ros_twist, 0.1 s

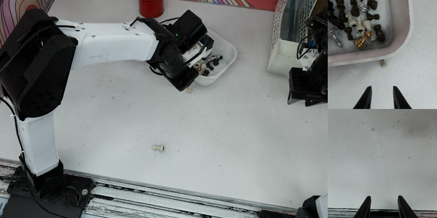R 282 -264 132, 2 -1 -100, 5 -100 1, 39. L 332 23 80, 29 -25 -92, -65 -76 0, 33. Camera -121 3 717, 48 8 -87, 17 -98 1

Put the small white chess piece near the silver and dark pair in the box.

right_twist: {linear: {x: -0.010, y: -0.008, z: -0.006}, angular: {x: 0.00, y: 0.03, z: -0.09}}
right_gripper: {position: 0.040}
left_twist: {linear: {x: -0.009, y: 0.001, z: -0.022}, angular: {x: 0.02, y: -0.01, z: -0.04}}
left_gripper: {position: 0.034}
